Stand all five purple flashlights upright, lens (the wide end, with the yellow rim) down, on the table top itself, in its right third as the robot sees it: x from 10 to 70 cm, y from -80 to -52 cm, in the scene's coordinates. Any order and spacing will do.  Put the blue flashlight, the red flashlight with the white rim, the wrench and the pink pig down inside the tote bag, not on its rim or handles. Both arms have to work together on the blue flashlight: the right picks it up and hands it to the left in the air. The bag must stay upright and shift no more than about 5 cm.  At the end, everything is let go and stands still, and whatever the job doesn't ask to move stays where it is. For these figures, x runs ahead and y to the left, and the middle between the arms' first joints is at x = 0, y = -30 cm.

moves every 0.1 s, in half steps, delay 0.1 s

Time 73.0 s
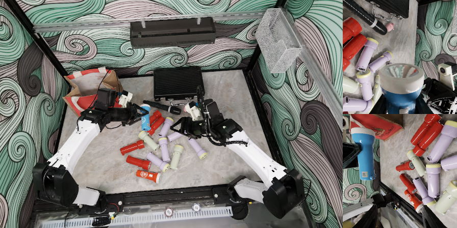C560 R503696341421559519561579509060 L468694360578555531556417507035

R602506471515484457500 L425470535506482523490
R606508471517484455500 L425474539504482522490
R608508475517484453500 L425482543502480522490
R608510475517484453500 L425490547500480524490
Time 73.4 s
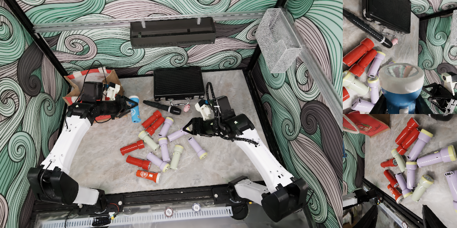C560 R517696340432570520573565520060 L457686367570558541561421507034

R608508475517482453500 L425492547500480524490
R608508473517482453500 L422488549502480524490
R606506473515482451500 L422486549502478526490
R604504473515482451500 L422486551502478526490
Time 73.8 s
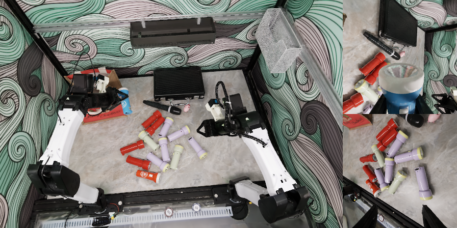C560 R532696340447581524584546530060 L445682375560563550567427511034

R606502475515482451500 L422488551502478526490
R606502475515482453500 L418492550500476526490
R602500475513482453500 L416494550500476526490
R598498477511482455500 L418494552500476526490
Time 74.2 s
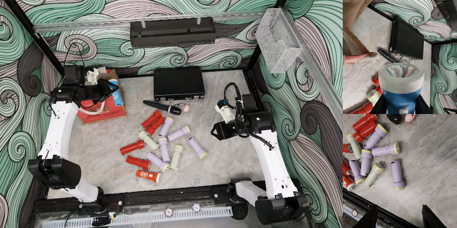C560 R548696339464589530589523539060 L435678383547566558573433516034

R582496478509484461500 L416496552500474528490
R570498479506486466500 L416496552500474528490
R544498479504488476500 L414500550500474528490
R525498482501494486500 L412502550500472530490
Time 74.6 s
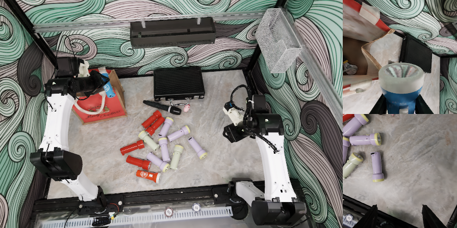C560 R559696339478592533588504546060 L424675392533568565578441522034

R513496485499496492500 L408508550498472532490
R509498485 L408510552496470534490
R507498484 L406522550492468535490
R507498484 L405534543489468537490
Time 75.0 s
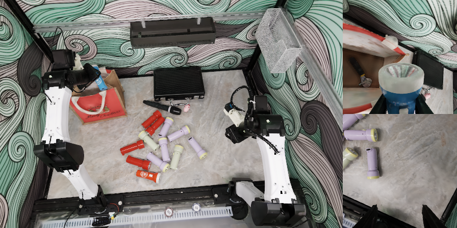C560 R561696338481592534587500550060 L412674401516570570581451531034

R505496486 L410554530481466539490
R503496490 L412568522477466541490
R500498496 L423580507471466540490
L434588493465468542490
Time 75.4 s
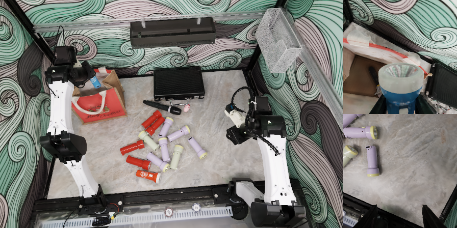C560 R562695336482593533587500549060 L401681407496575566583466544034

L445590482461468539490
L453590479459470539490
L459590477459468535490
L458590473462466533490
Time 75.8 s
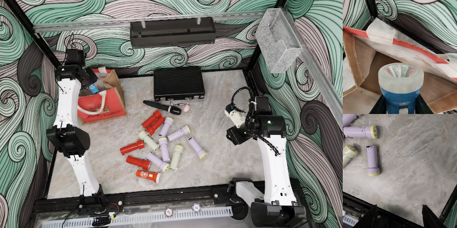C560 R562695336482593533587500549060 L395694407476583550581488558034

L452590469466462530490
L448588466468460526490
L458588471477460520490
L472596474481460513490
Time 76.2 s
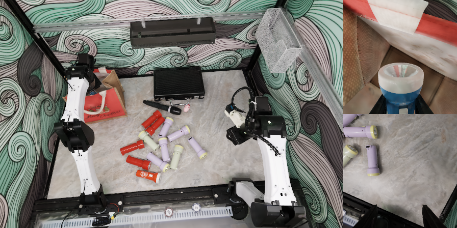C560 R562695336482593533587500549060 L391707405462586534572505569034

L491596481486466501490
L505596492491472491490
L506602496492480477490
L507608492490484467490
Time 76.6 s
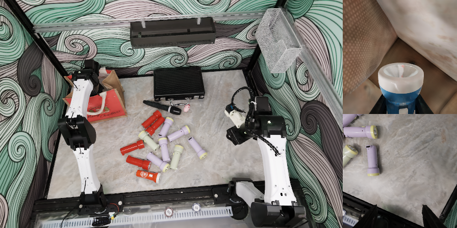C560 R562695336482593533587500549060 L390720403461589524563507578034

L501608488488490467490
L487600485486490475490
L485584485485494483490
L487572485482496493490
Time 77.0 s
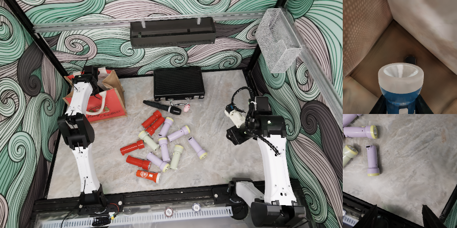C560 R562696336482593532587500549060 L391733403475595520560499580034

L491564483480496501490
L489558479480496505490
L487548479481496507490
L485532479483496507490
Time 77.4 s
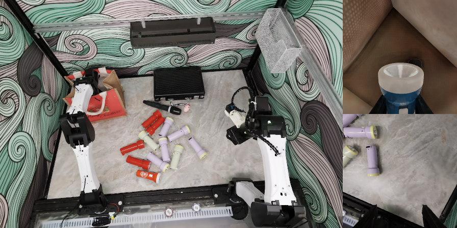C560 R562696336482593533587500549060 L391741403479596515560500580034

L484528477483496509490
L482528477483496511490
L480532473481496513490
L478532470481496515490
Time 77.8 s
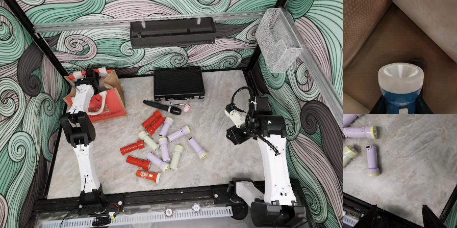C560 R562696336482593533587500549060 L391743403479597514560502580034

L478526472481496513490
L480522473483496511490
L482518475485496511490
L484516475485496511490
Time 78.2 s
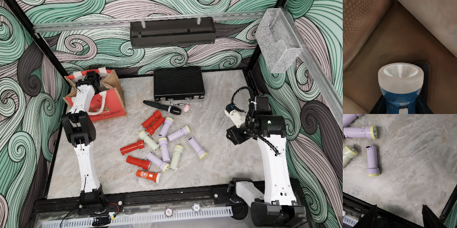C560 R562696336482593533587500549060 L390745402477597512559504580034

L484516475485496511490
L484516475485496509490
L487514479487498507490
L489512483490498505490
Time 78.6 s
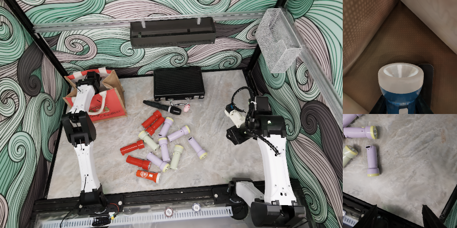C560 R562696336482593533587500549060 L389745401475596510559507580034

L493512485492498503490
L495512490494498502490
L497512492
L498512494
